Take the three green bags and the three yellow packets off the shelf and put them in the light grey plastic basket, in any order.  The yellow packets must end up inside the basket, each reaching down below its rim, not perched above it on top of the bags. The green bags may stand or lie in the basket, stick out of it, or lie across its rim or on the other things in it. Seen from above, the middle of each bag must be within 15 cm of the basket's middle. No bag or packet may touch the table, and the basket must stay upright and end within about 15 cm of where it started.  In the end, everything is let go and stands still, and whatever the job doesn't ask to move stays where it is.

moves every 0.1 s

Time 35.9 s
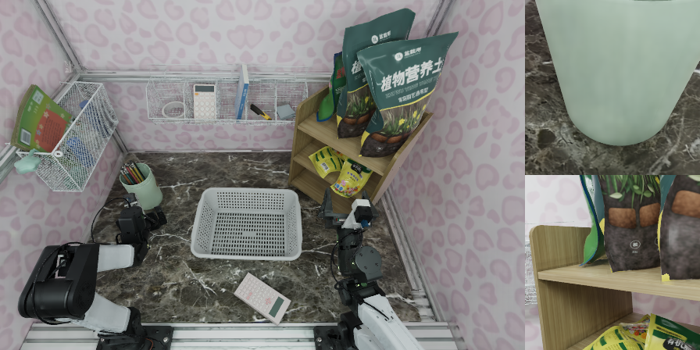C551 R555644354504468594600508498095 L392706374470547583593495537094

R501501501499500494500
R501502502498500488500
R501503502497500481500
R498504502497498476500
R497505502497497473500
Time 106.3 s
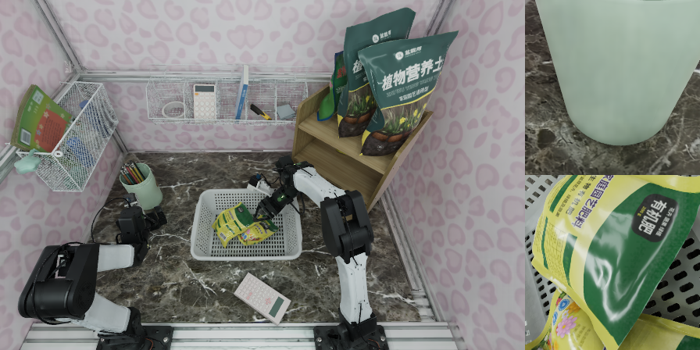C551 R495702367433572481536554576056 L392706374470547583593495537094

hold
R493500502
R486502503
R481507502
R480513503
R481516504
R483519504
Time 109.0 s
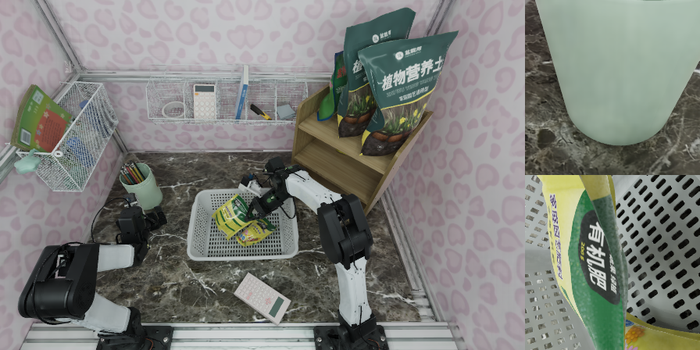C551 R486696362429567479542565564004 L392706374470547583593495537094

R502480505504503503497
R501482505505502503497
R500481506506501504497
R500480506507501504497
R500481506507500504497
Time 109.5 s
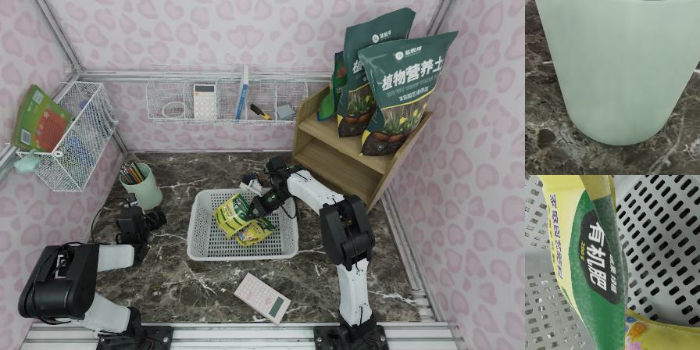C551 R486694362428567480543565563004 L392706374470547583593495537094

R499486505505500503497
R499494504503500502497
R499500503
R499501502
hold
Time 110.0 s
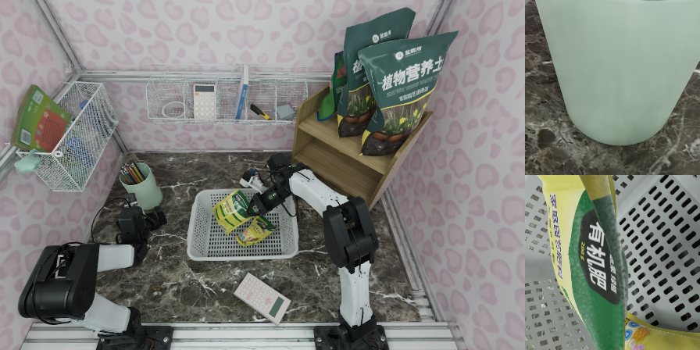C551 R486691363427566483542563566004 L392706374470547583593495537094

hold
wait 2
R500488499
R500476499
R502460500499504501497
R505450501499509503497
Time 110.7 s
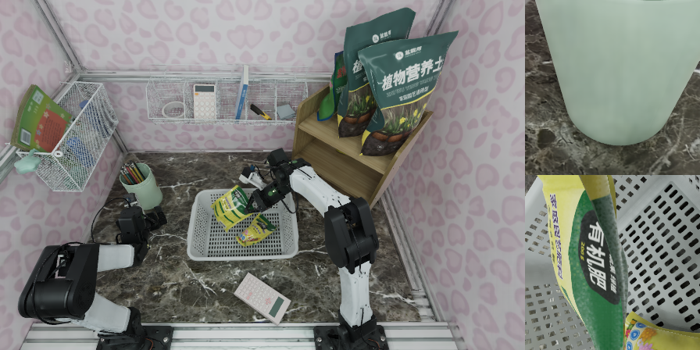C551 R486686364426566485542563565004 L392706374470547583593495537094

R512455500497516505497
R515461500496522506498
R518472501496525508498
R517480505496526508498
R516482510497527509497
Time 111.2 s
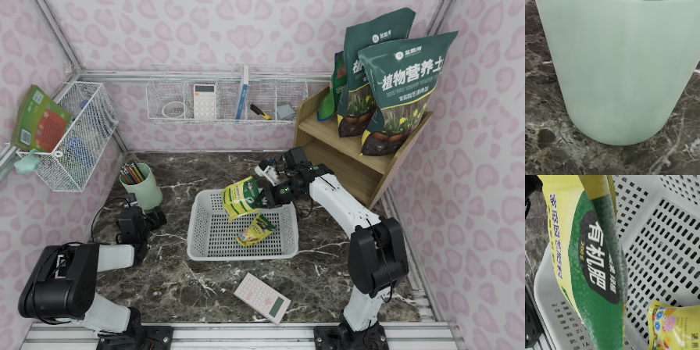C551 R493674362420560502552569550004 L392706374470547583593495537094

R516480514499528509498
R518479516500529510497
R519479518502529510498
R521480521503530510497
R521481522503530509498
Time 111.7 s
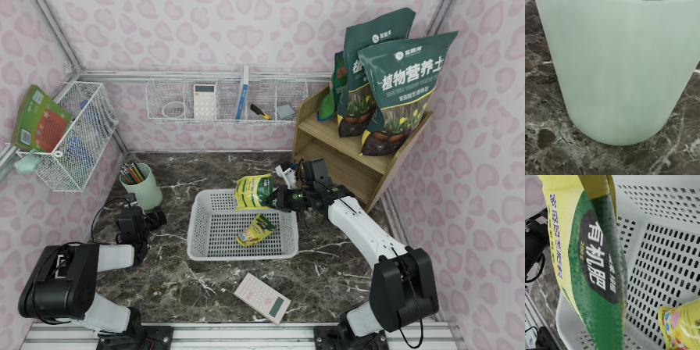C551 R501670361417551525556578528004 L392706374470547583593495537094

R522481523504531510497
R523481523505531510497
R525481524505532511498
R525479525506532512497
R526479526507533512497
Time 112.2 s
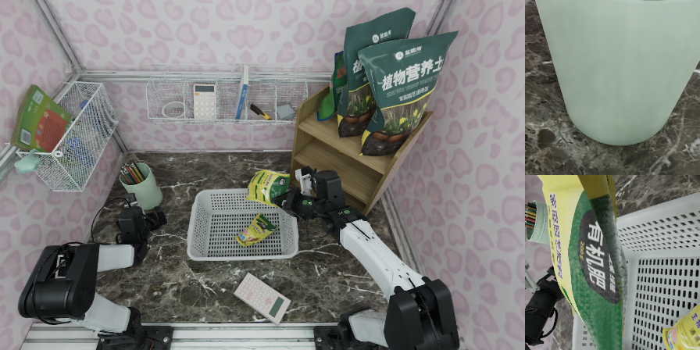C551 R509668363424543549553584509004 L392706374470547583593495537094

R527478525508533513497
R528478526508533513497
R530477526509533514497
R531476526510533515497
R531476524511533515497
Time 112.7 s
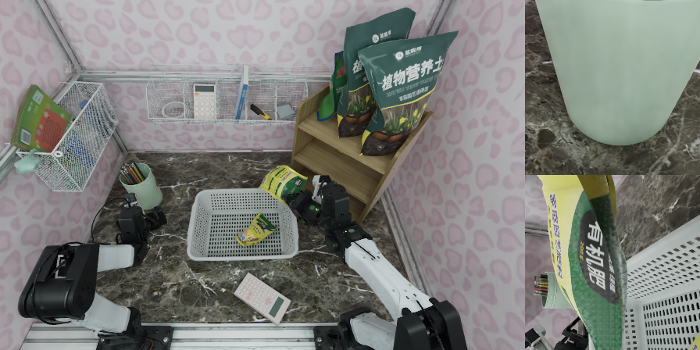C551 R517668366438535571542590493004 L392706374470547583593495537094

R531475523511533515497
R531474522512533516497
R532473521512534516497
R534474521513534517497
R536473520513535517497
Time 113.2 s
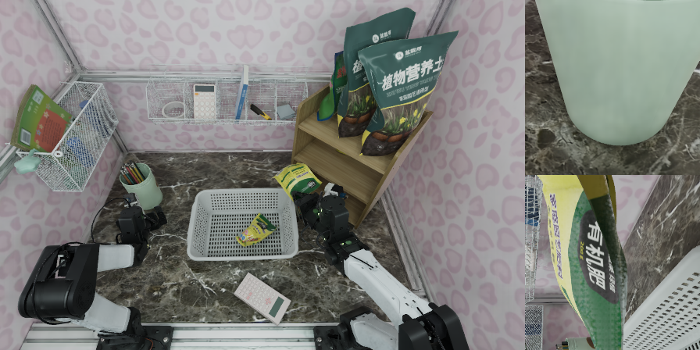C551 R525668370459526588526595485004 L392706374470547583593495537094

R538473519514535517497
R539474519514535516497
R540476519513536515497
R542480520512536514497
R544482520511537513497
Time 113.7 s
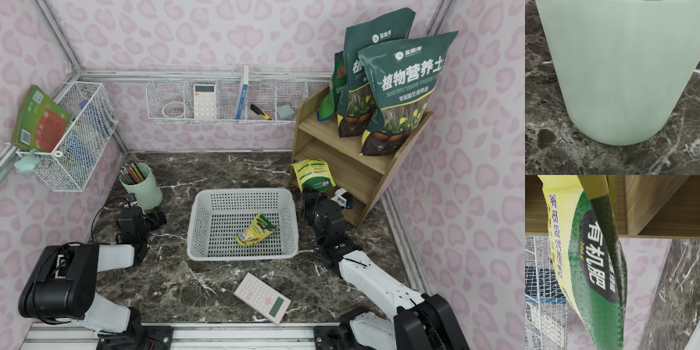C551 R534666375487516598509599485004 L392706374470547583593495537094

R547482521511537511497
R548479522511538510497
R548475524511538506497
R549471525511538504497
R550474525509537501497
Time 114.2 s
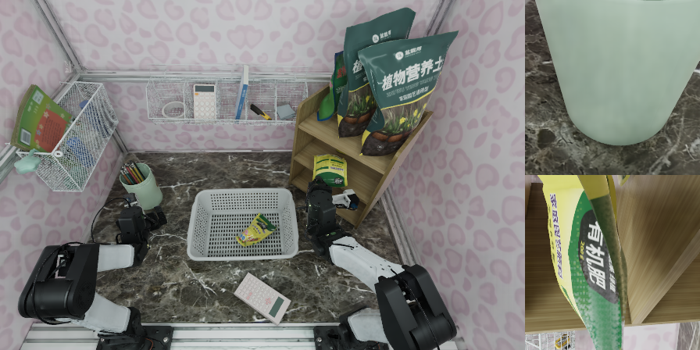C551 R546666384520513597501599487004 L392706374470547583593495537094

R552479525507537500498
R549485525506533500498
R545488524505529500497
R541491523505525501498
R538491522505523501497
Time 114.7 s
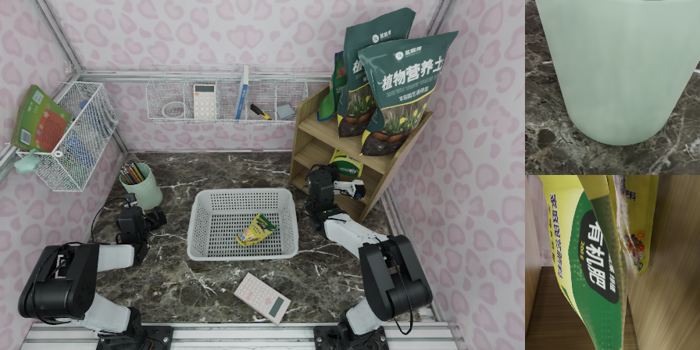C551 R560664396547511588499599488004 L392706374470547583593495537094

R534492521504520501498
R531494518504517501497
R524496511503514500498
R522497509503512500498
R520498508502511500498
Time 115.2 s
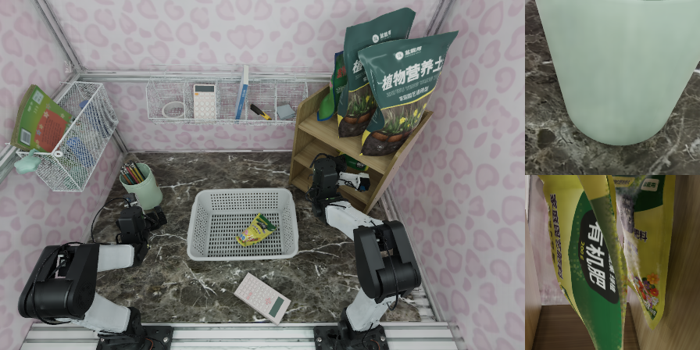C551 R567663403555510583497599489004 L392706374470547583593495537094

R520497509503510500498
R516497507503509500498
R514497506502508500498
R512496507503507500498
R512496508503507500498
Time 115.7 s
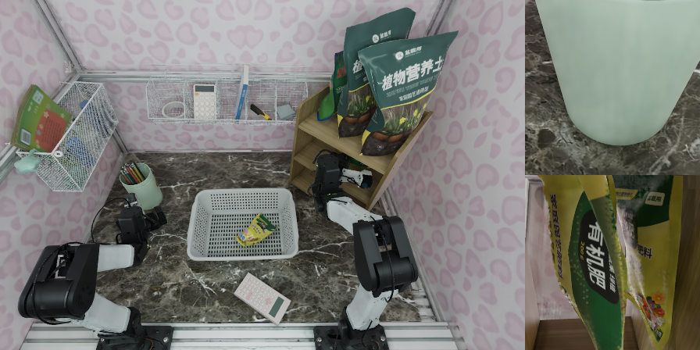C551 R571663406557510582497599489004 L392706374470547583593495537094

R513497507503508500498
R513498507502508500498
R512497506503507500498
R510497504503507500498
R508497502503507500498
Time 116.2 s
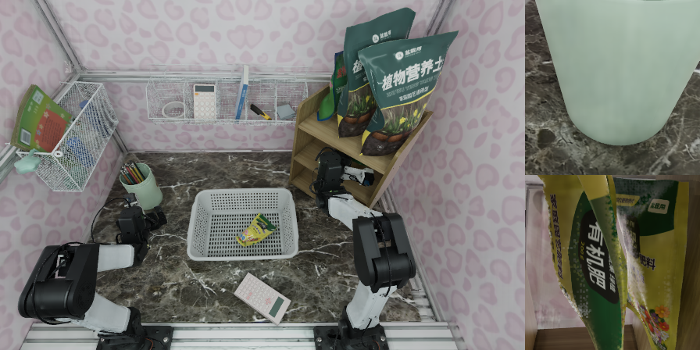C551 R573664408558511581497599489004 L392706374470547583593495537094

R507497501503507500498
R507496501503507500498
R507496501503507500498
R507496499503507500498
R506496497502506500498
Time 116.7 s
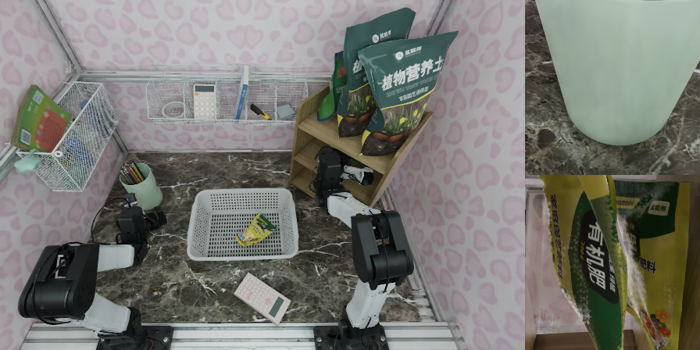C551 R574664409560510579497599490004 L392706374470547583593495537094

R506496497502504500498
R504496498502503500498
R502498499
hold
hold
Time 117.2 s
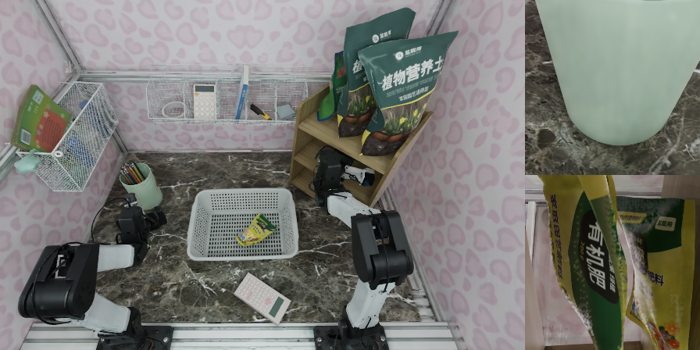C551 R575662408563508577496600492004 L392706374470547583593495537094

R499502501
R499502501
R499501501
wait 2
R499502501498499501498
R500504502496499502498
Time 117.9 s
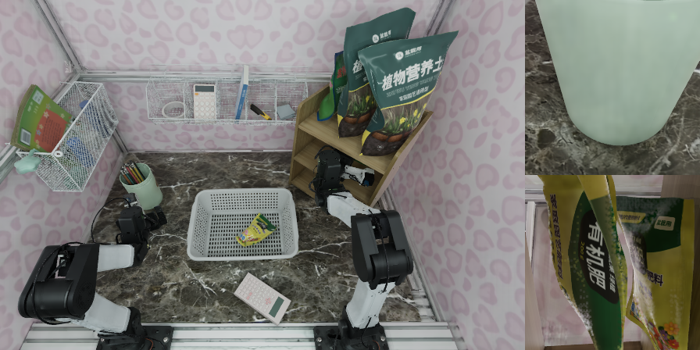C551 R575662408563509577496600492004 L392706374470547583593495537094

R500506502494499504498
R500508501493499504498
R500509500492499505498
R500508499491499505498
R500506498491499505498
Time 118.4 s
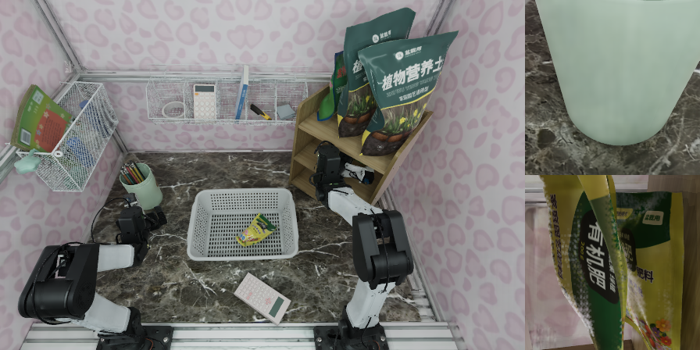C551 R575664410563515576491599487004 L392706374470547583593495537094

R500505498491499506498
R501505496491499506498
R501505496491499506498
R499507493490499505498
R497507491490499504498
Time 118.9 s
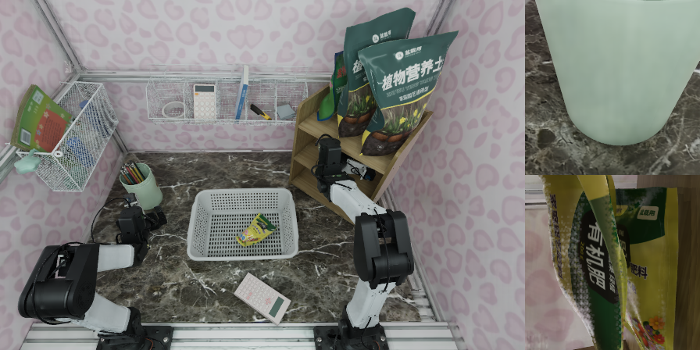C551 R575663411562525575484597481004 L392706374470547583593495537094

R494508488492498503498
R493508485493498502498
R492508483494498501498
R491508482494499500498
R490508482494498500498
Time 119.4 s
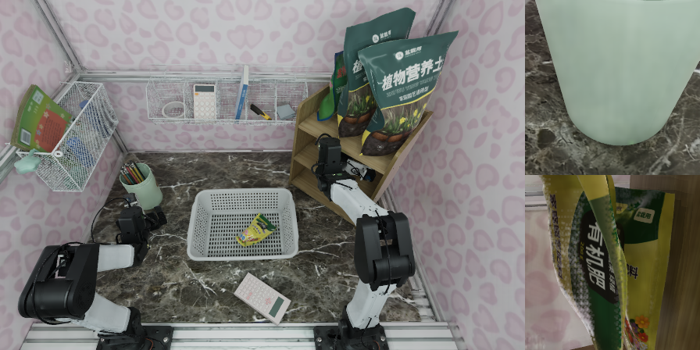C551 R575663409561527574482596480004 L392706374470547583593495537094

R489508482494498500498
R488507481494498500498
R489507482494499500497
R491507483494499500498
R492507485494498500498
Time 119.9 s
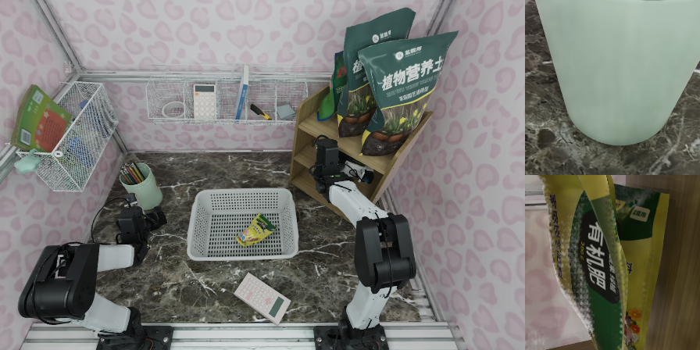C551 R573663408561527574482596480004 L392706374470547583593495537094

R493507486494498500498
R493507486494498500498
R493507486495498500497
R494507488495498500497
R496507491495499500497
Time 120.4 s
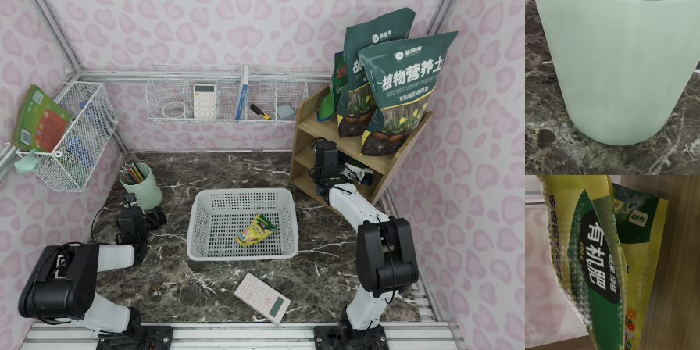C551 R572663405561528574482596479004 L392706374470547583593495537094

R498506495496499499497
R499506497496499499497
R501506499496499499497
R503507501497500499497
R503506501497500499497
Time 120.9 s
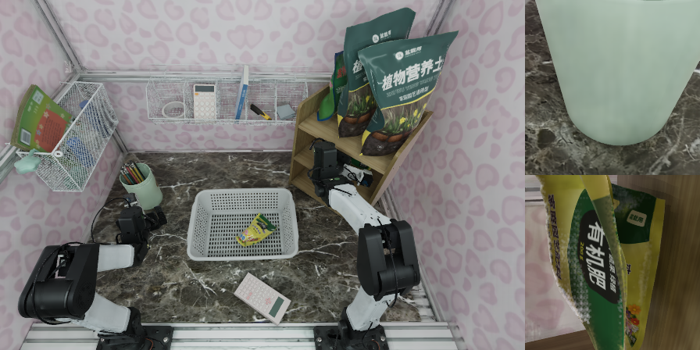C551 R571663404560529574482596477004 L392706374470547583593495537094

R503506501497500499497
R503506501
R503505502
R501505502
R501505502
R501505502
R501504502
R501504501
R501504501
R501504502
R501504501
R501504501
R500503501
R500503501
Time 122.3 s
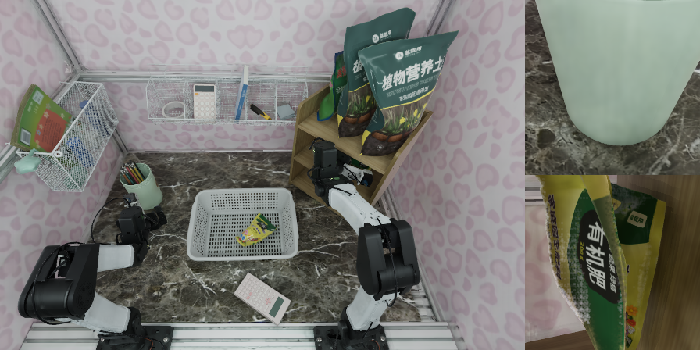C551 R571663404560530574483595476004 L392706374470547583593495537094

R500503501
R500503500
R500503500
R499503500
R500503500
R500502500
R499502500
R499502500
R499502500
R496502497
R492502493
R489503490
R487503486
R484503483
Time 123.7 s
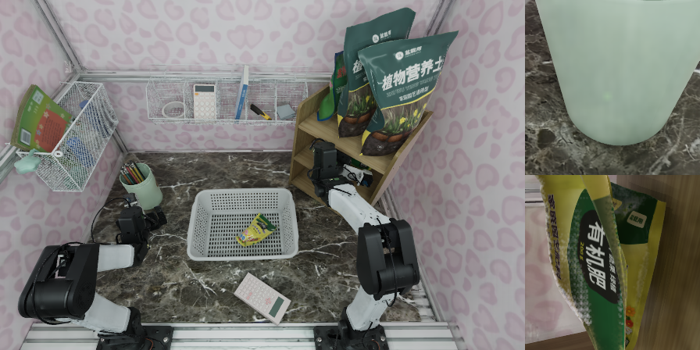C551 R571663404560529574482596477004 L392706374470547583593495537094

R481503480
R481504479
R483504479498500500497
R484504479
R485503479
